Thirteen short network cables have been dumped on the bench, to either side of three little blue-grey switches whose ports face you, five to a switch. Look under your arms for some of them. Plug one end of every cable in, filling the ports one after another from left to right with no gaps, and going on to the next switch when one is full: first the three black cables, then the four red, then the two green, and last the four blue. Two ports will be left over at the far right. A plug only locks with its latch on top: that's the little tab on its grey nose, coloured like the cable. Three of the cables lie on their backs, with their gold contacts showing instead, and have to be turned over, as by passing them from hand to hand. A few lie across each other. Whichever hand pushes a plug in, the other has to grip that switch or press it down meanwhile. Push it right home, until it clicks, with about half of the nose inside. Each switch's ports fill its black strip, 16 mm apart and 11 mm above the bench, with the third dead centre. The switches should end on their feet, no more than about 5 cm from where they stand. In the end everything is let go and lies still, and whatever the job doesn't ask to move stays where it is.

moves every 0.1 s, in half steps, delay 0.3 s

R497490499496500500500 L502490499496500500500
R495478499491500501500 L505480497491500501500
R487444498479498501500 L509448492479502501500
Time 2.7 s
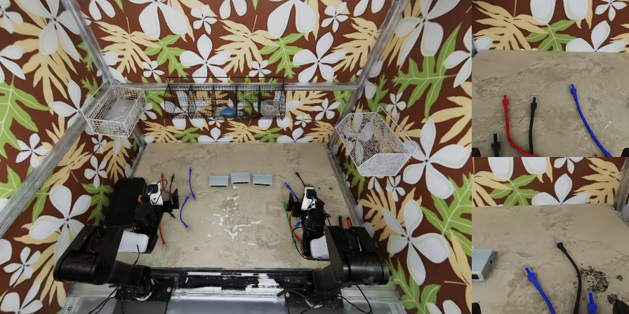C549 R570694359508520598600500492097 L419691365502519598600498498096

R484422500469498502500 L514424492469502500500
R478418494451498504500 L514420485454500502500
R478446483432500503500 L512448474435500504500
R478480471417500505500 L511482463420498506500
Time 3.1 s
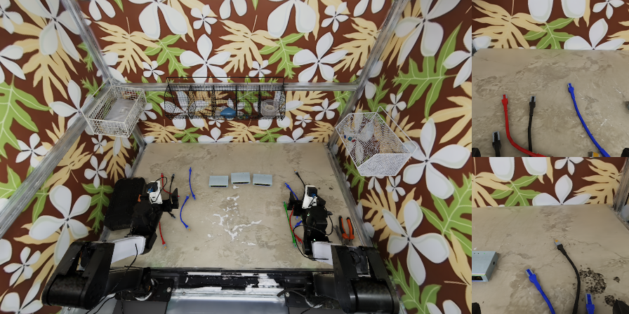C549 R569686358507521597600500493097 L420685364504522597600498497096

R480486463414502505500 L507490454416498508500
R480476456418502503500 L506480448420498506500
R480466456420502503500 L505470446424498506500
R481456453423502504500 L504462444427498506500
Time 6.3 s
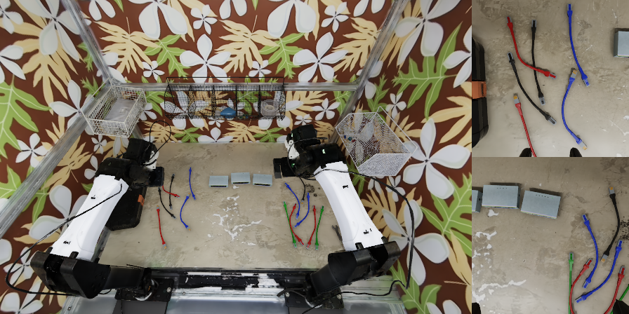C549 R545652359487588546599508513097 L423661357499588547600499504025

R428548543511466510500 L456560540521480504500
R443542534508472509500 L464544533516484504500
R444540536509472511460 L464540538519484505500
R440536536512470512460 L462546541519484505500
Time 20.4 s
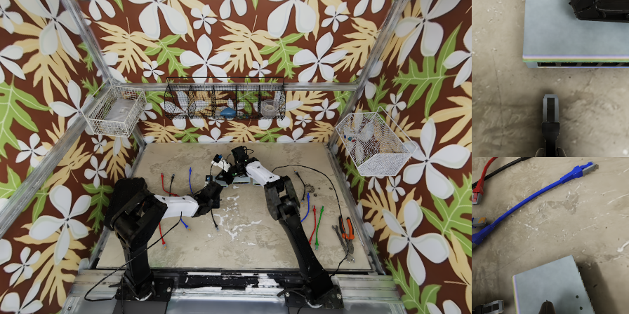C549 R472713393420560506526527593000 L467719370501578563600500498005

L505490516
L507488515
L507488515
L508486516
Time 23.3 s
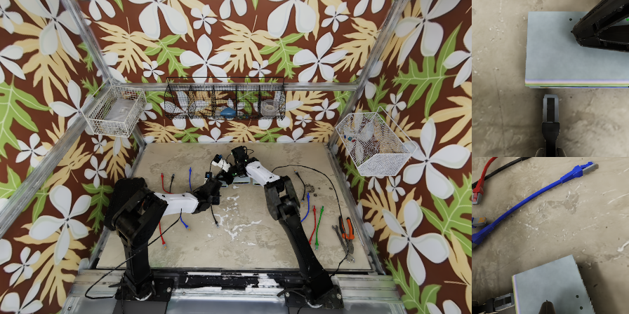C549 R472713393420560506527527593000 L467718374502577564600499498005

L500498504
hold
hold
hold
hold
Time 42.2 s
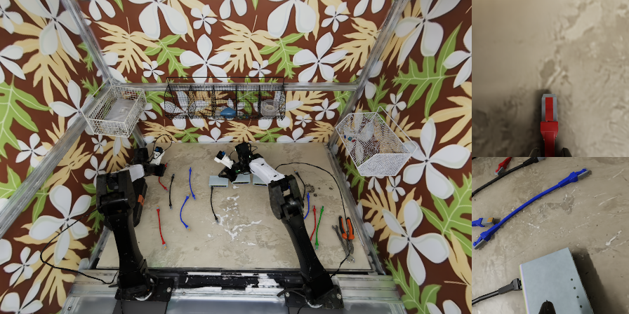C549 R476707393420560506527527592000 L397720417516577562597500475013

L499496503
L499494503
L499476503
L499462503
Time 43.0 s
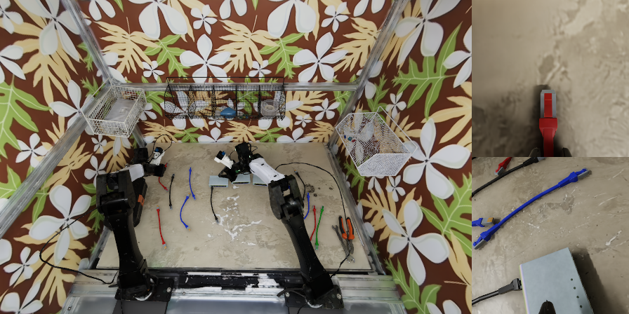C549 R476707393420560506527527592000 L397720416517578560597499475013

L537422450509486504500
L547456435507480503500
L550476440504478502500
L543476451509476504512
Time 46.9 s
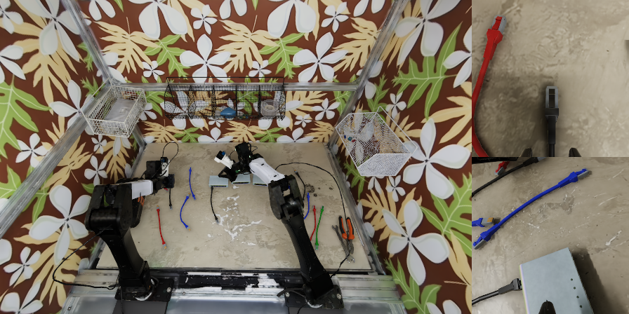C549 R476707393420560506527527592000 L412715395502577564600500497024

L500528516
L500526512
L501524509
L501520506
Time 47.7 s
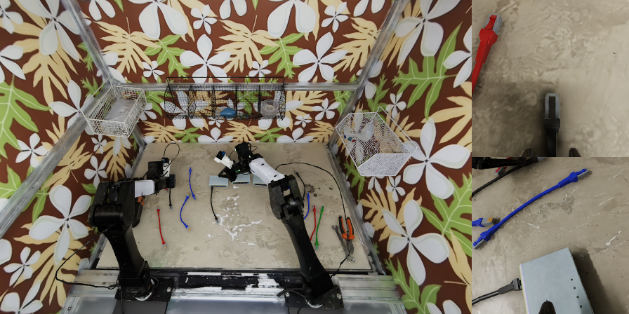C549 R476707393420560506527527592000 L412717397502576565600500497024

L500510500
hold
hold
hold
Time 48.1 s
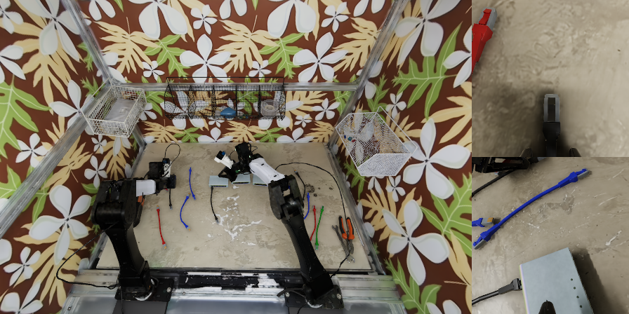C549 R476707393420560506527527592000 L412720397502577564600500497024

L500500500500500500475
L500502500500500500475
L500502500500500500491
L500502500500500500495
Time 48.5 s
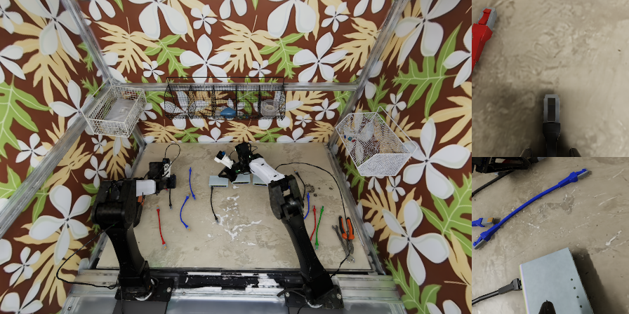C549 R476707393420560506527527592000 L412720397502577564600500497016

L500500500500500500495
L500500500500500500495
R502498503503500501500 L500492500
R503496505 L500484500
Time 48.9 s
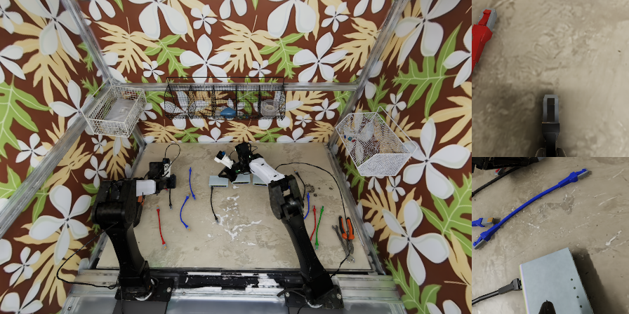C549 R476707393420560506527527592000 L412720397502577564600500497005

R502498503 L499454498
R502502503 L500426496
R502504503 L501416495
R502508503 L505394492
R502510503 L511392487
R502514503 L514394477
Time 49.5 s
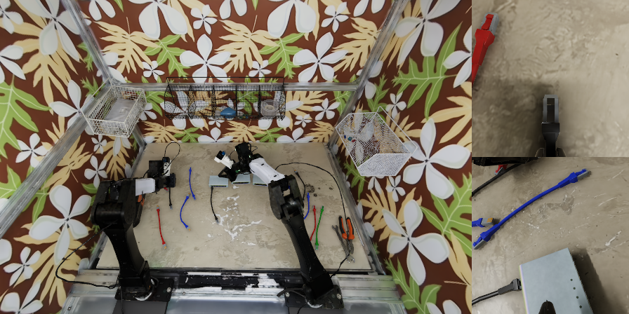C549 R476707394420560506527526593000 L412717398502577563600500497005

R502512503 L510424478
R503516501 L520432467
R503520501 L529436459
R503522501 L541424452
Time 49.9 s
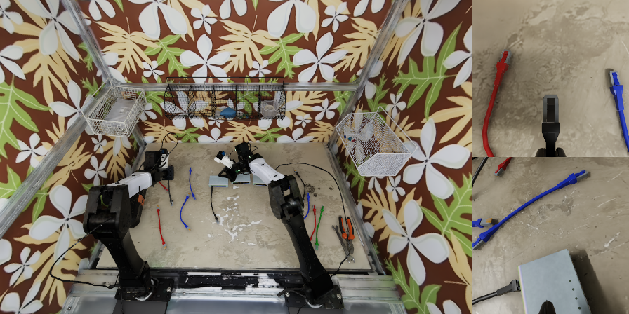C549 R476707394420559507527526593000 L413703399502576565600500497005

R502516503 L533424462
R502518503 L535430458502496499495
R504522502 L542444449
R504526502 L557452440
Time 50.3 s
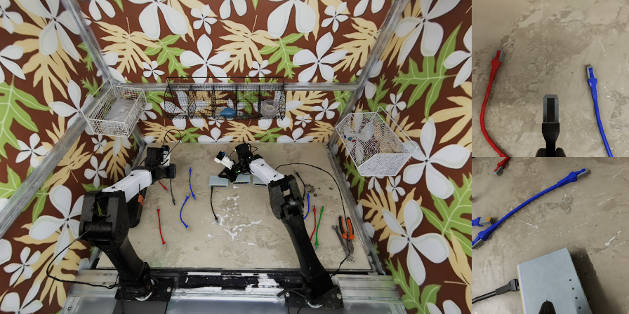C549 R476708394420559507527526593000 L419694395503577564600500495005

R504526502 L547462446
R504528502 L542478442499494498495
R504528502 L542492438497492499495
R505532501 L551500430496492500495
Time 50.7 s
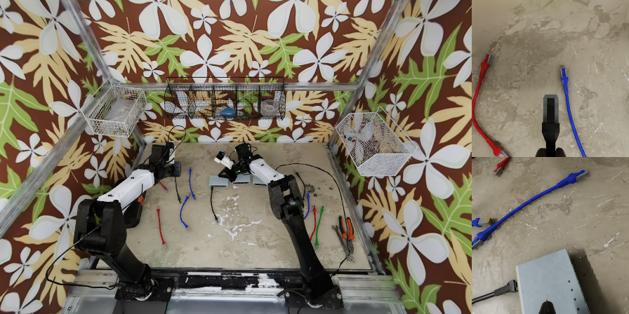C549 R476708394420559507527525593000 L427686391503576565600500495005

R504532500 L541496443498494501495
R504532500 L538494447500492500495
R504530500 L536496443500490500495
R503528501 L546498437499490503495
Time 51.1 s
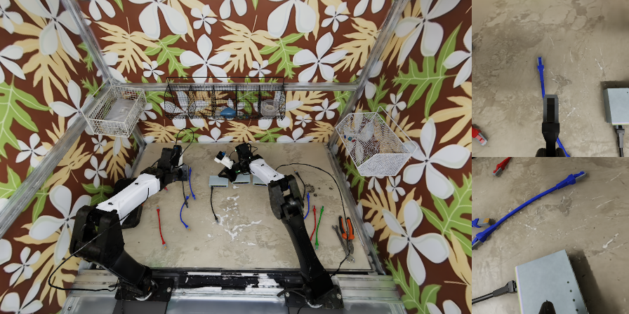C549 R476708394419559508527525593000 L439683383504576565600499494005

R504528500 L535498446498494501495
R504528500 L531496447499492503495
R504528500 L530498445499490503495
R503526498 L540498439499490503495
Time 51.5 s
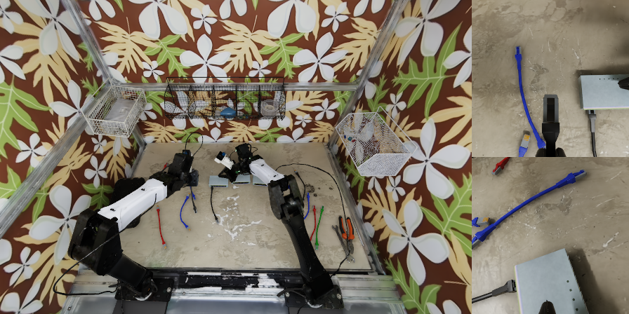C549 R476709394419559508527524593000 L450683376505575566600499494005

R502526499 L533498445499492503495
R501522497 L527504449499490503495
R499514498 L527508451499488503495
R499500498 L535514449499490503495
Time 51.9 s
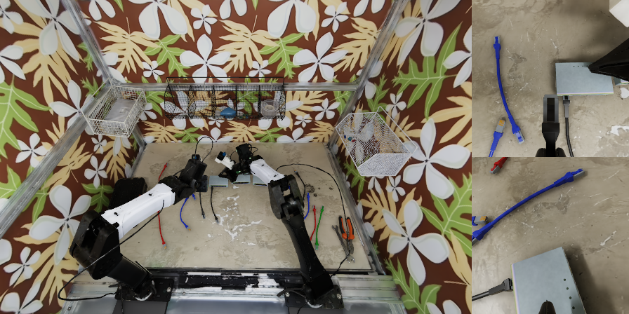C549 R477710395420559508527524593000 L460683370505575566600498494005

R500494500 L534540459500492504495
R498492501 L521568473499490505495
R497492499 L503570486500490507495
R498492501 L491576501500490504495
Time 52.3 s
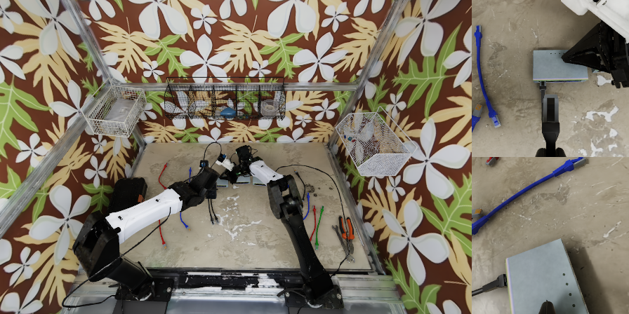C549 R477713394420560507527526593000 L468683364506574567600497494005

R498492501 L488572512504492502495
R498492501 L487570517504492500495
R500492500 L486578520503494501495
R498494501 L487578524
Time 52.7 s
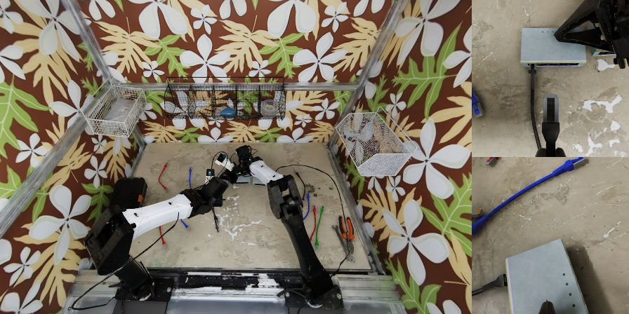C549 R477713394420560507527526593000 L473695360503576565600499496005

R498494501 L486572527
R500494500 L490564529501498502495
R498494501 L492548530499500503495
R500494500 L492536530
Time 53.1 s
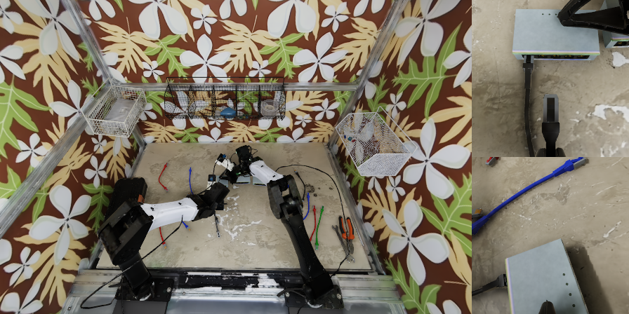C549 R477713394420560507527526593000 L473708363502576565600499499005

R498494501 L497520523
R498494501 L501506525497504499495
R498494501 L501500525497504499495
R498494501 L497500523496504500495
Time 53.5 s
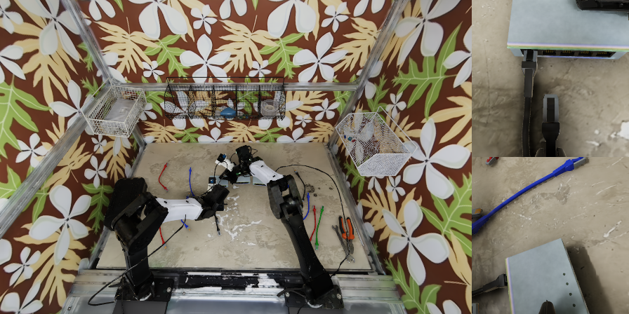C549 R477713394420560507527526593000 L471717367499576565600500501005

R498494501 L494504513494504501495
R500494500 L492506507493504504495
R500496500 L493506504493504504495
R500496500 L489508502493504504495
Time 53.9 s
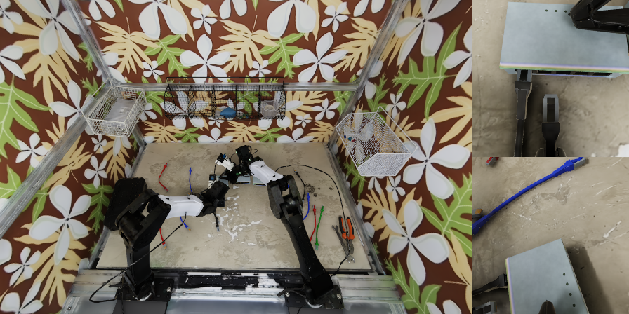C549 R477713394420560507527526593000 L472717371501576565600498501005

R500496500 L486508497494504506495
R500496500 L485510498494504506495
R500496500 L486510497494504506495
R500496500 L486510497494504506495
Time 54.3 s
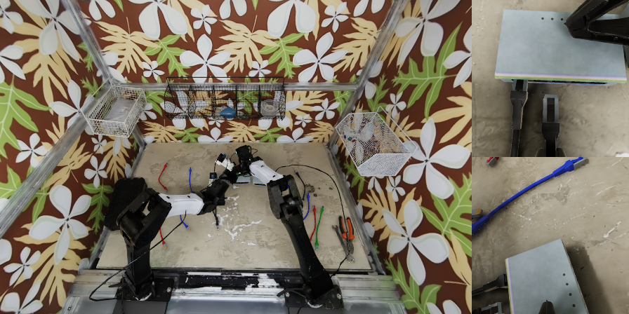C549 R477713394420560507527526593000 L473717373502576565600497500005

R500496500 L486510499494502506495
L487508498494502506495
R500496500 L487508498494502506495
L487506498496504505495
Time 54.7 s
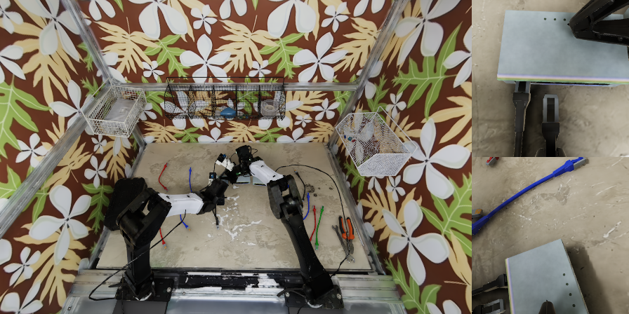C549 R477713394420560507527526593000 L472717373502576565600498500005

L487506498496504505495
L488506500496502505495
L488506500496502505495
L490506499495502503495
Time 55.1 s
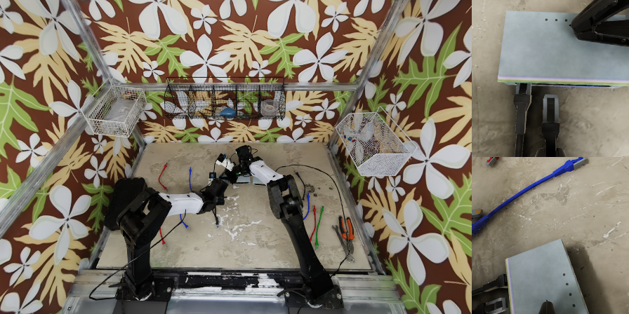C549 R477713394420560507527526593000 L472717373502576564600498500005

L493506500495502503495
L493506500495502503495
L493504497496502505495
L492506495496502505495
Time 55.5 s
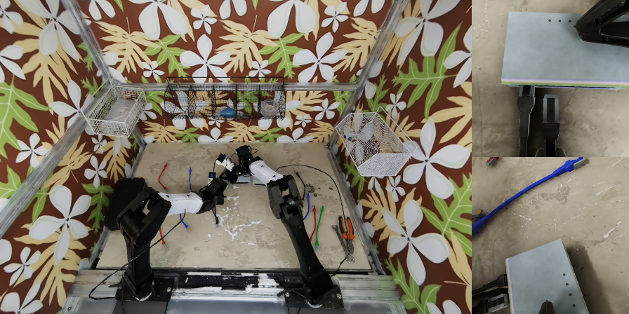C549 R477713394420560507527526593000 L471717374502577564600498500005

L492504495
L496504498
L497502499
hold
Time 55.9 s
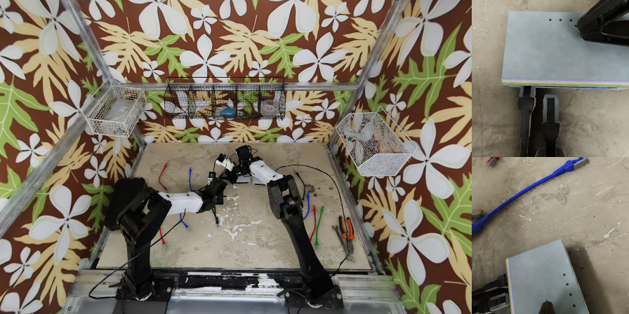C549 R477713394420560506527526593000 L471718374501577564600499499005

hold
hold
hold
hold
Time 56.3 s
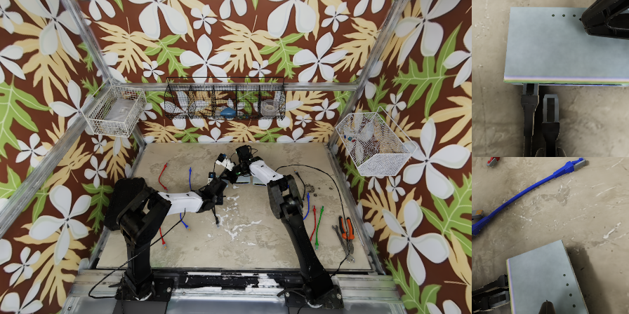C549 R477712394420560507527526593000 L470718373501578563600500499005

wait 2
L499498503
L500498504
L500498504
hold
L500500500
L499500503
hold
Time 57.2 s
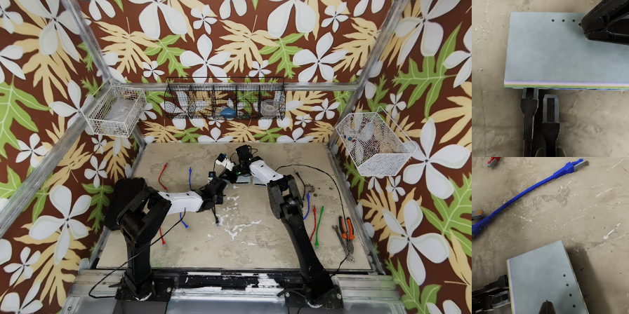C549 R477712394420559507527526593000 L470718374501578563600500499005

hold
hold
hold
hold
hold
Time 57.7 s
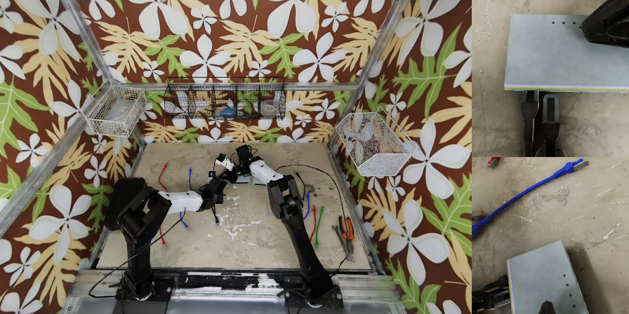C549 R477712394420559507527526593000 L470718375501578563600500499005

R500512500 L501500502
R500524500
R502534496496502498500
R508544493494504494500 L499500503
R509546492490504492500
R510544494489504490500
R509540495491504489500
R509540495491504489500 L501500502
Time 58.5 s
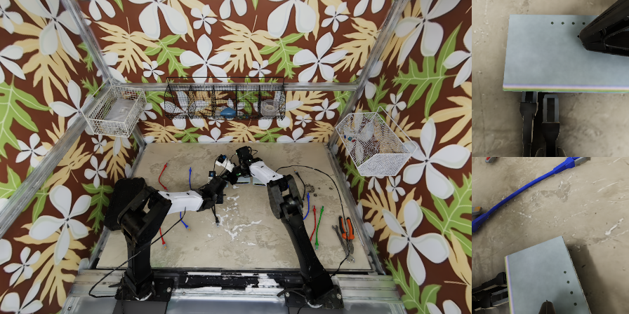C549 R477714394420560506527526593000 L470718375501578563600500499005

R509540495491504489500 L502500503
R510540497492504491500 L500500504
R510540497492504491500
R510540497492504491500
R509540495492504491500
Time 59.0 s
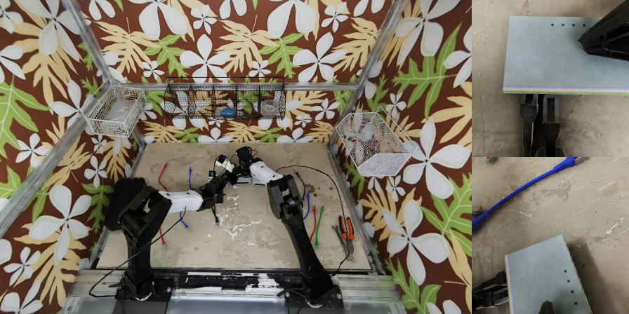C549 R477714394420560506527526593000 L471718375501578563600500499005

R509540495492504491500 L501500502
R511550491489504490500 L500500504
R514560489486506488500 L499500505
R514560489486506488500 L497500507
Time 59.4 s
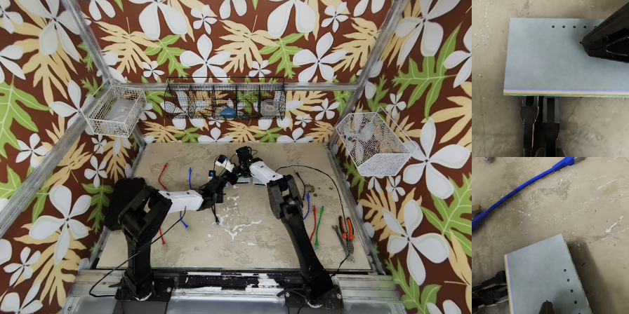C549 R477714394421560506527526593000 L470718376501578563600500499005

R513562487487504489500 L495500508
R513562487487504489500 L496500509
R513562487488504488500 L497498511
R513560487488504488500 L496492516506498499495
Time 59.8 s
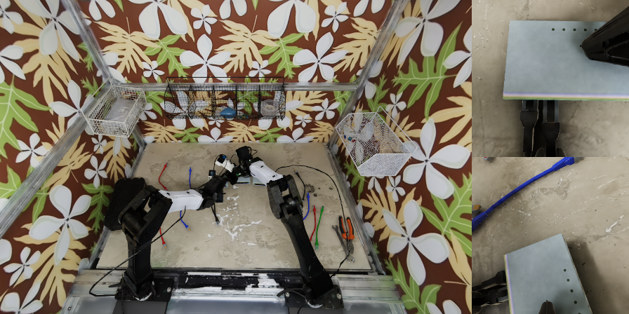C549 R477714394421561506527527592000 L470718376501578563600500499005

R513562487488504488500 L498486520510496497495
R514560489488504488500 L498480524511496496495
R513560487488504488500 L500474531515494493495
R513560487488504488500 L500474531515494493495
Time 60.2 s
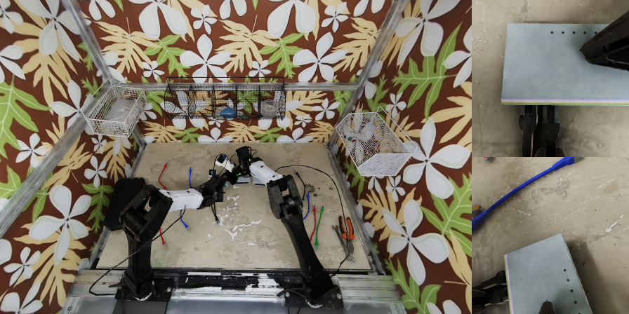C549 R477714394421561506527527592000 L470718377501578562600500498005

R513560487488504488500 L501474529515494493495
R514560489488504488500 L500474528514494496495
R514560489488504488500 L500474528514494496495
R511552491490504492500 L502480522511494496495
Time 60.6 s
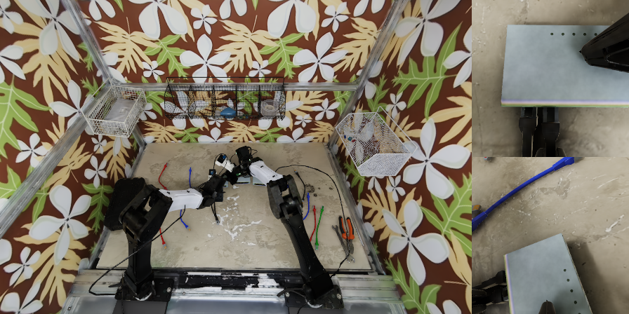C549 R477714394421561506527527592000 L470718377502578562600499498005

R509544492493504492500 L501482518510496497495
R508540493494502494500 L503486512508496498495
R506534494495502496500 L503490510506498499495
R504528495 L504492507
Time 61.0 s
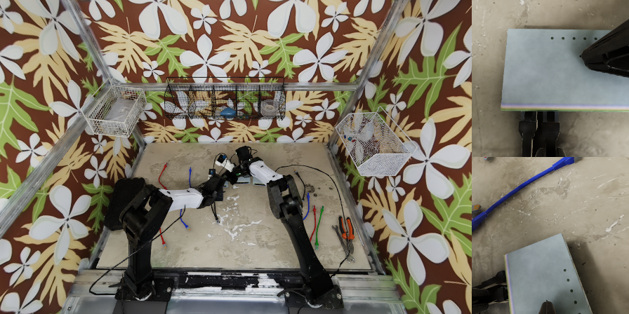C549 R477714394421561506528527592000 L470718378502578563600499498005

R502524496499502498500 L505494504503498501495
R502518499 L505498501
R502518499 L504498500
R502518499 L503496501
R504518500
R504518500
R504518500 L501498502
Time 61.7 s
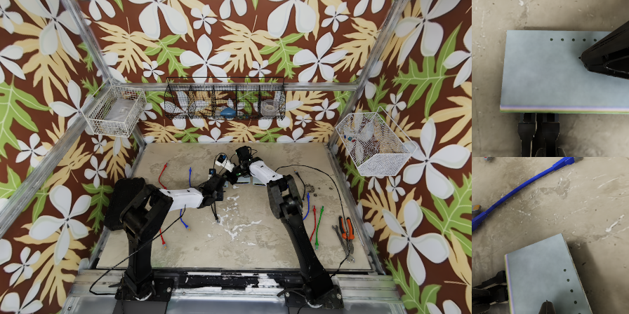C549 R477714394421561506527527592000 L471718378502578563600499498005

R503518498
R504518500
R504518500 L499498503
R505518501 L499498503
R505518501 L499496503
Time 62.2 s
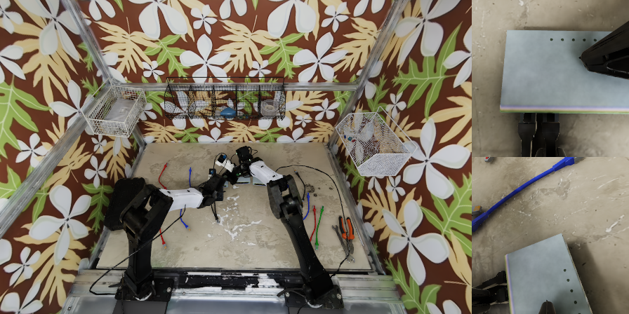C549 R477714394420560506527528592000 L471718378502578563600499498005

R505518501 L499496503
R505518501 L499498503
R505518501 L499496503
R505518501 L499498503
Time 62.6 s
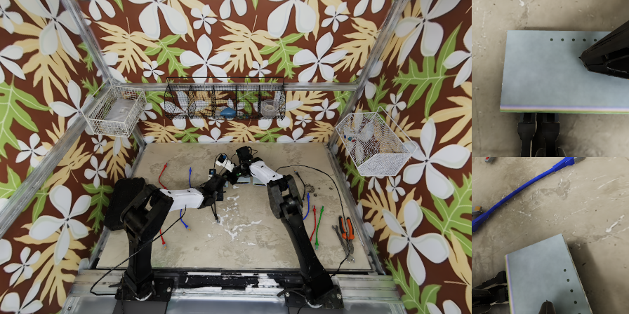C549 R477714394420560506527528592000 L471718378501578563600500499005

R505518501 L500500500500502500495
R505518501 L501502497
R505512501501502497500 L502502496498502501514
R505506501502500499500 L502502496498502501507
R503486501507500503500 L501500497498502501505
R499464503510498505500 L501504495
R497438502515496510500 L501494490493504500500
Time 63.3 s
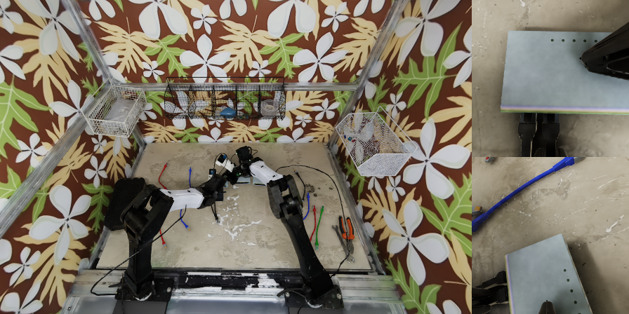C549 R477714394420560506527528592000 L471718379500577564600500500011

R497412502516496511500 L502478487493504500500
R495384503517496513500 L500448481493504500500
R495356503517494513500 L500422472493504500500
R491356505518494515500 L498428473495504499500
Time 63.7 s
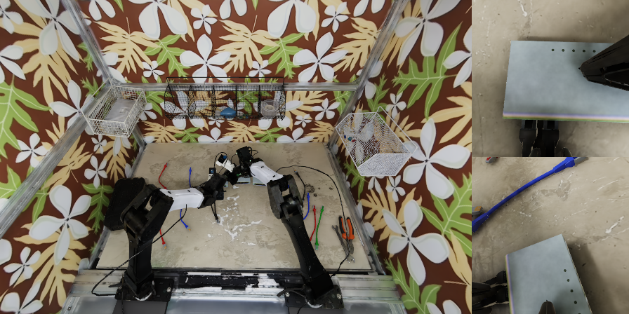C549 R477714394420559506527527592000 L471717380500576565600500500013

R489350509519494516500 L501420471494504494500
R489354509522494517500 L503424466491504493500
R489364509521494515500 L502438464489504493500
R502376511520496514500 L507442468488504479500
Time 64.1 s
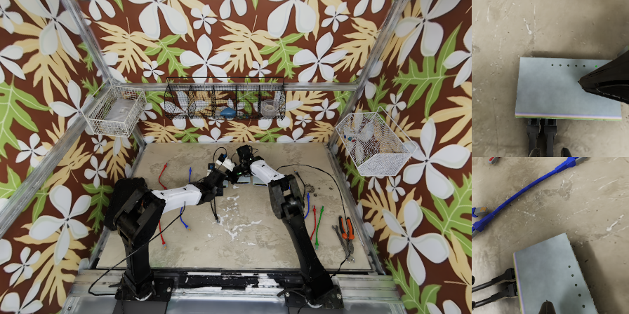C549 R478711393421561506528528592000 L471707380500575566600499501013

R514384512519500512500 L509452469486504469500
R543390514516508507500 L512466469484504461529
R567394514515514502500 L514474473483502456529
R567402511514514501500 L514484473484504461515
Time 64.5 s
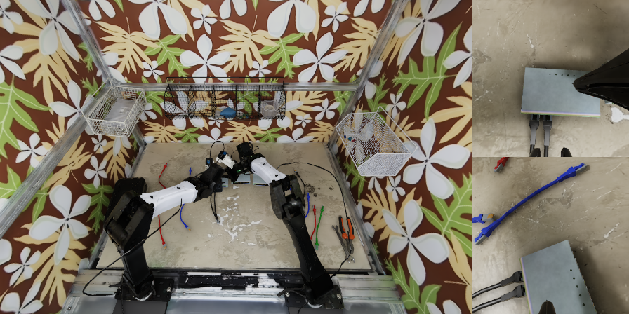C549 R479707393421561506529528592000 L471697378504575566600494502013

R570408512513516499530 L518492471484504461500
R570414512512516497530 L519494470485506460500
R575420509510518497520 L520490472487506459500
R549418508512512500500 L518488475489506467500
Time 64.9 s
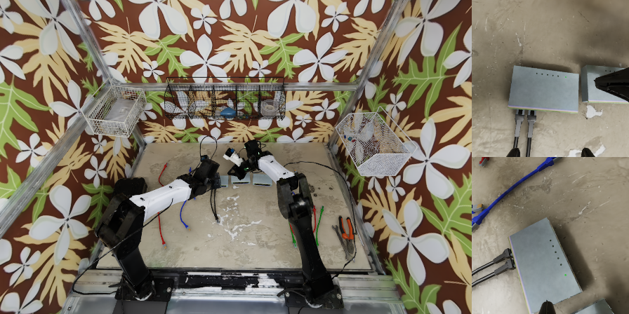C549 R490704395426566513539526588005 L472692378515576564597476505041

R553418510512514500500 L522484478491506466500
R559420509511514498500 L523482477492506463500
R571422506508518498500 L520484474492506460500
R551420507510512501500 L516484476493506469500
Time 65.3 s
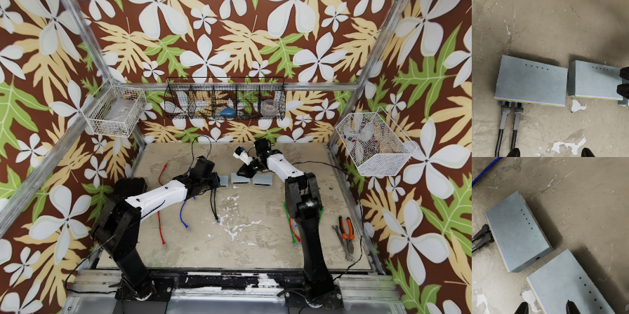C549 R502704396433572519550525583029 L473692377526575561592462507041

R557420510512514500500 L519480477494506466500
R559422509511516498500 L523478479495508464500
R572424508509518495500 L521478476492506460500
R548422506511512498500 L517482478493508469500
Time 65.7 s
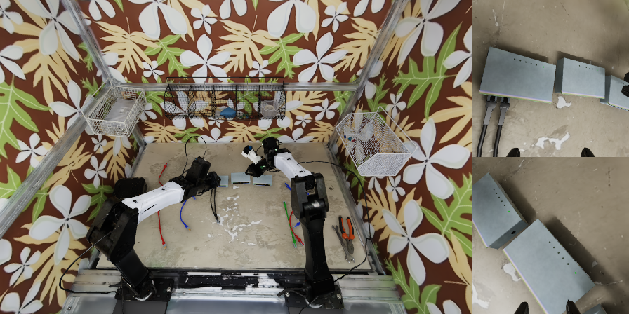C549 R514703397440577523559523577029 L475691376535572560586450510041

R556422508512514497500 L520478479494508466500
R561424508511516496500 L522476478495508464500
R573424510510520494500 L520476474494506459500
R550424510513514499500 L518478475495508468500
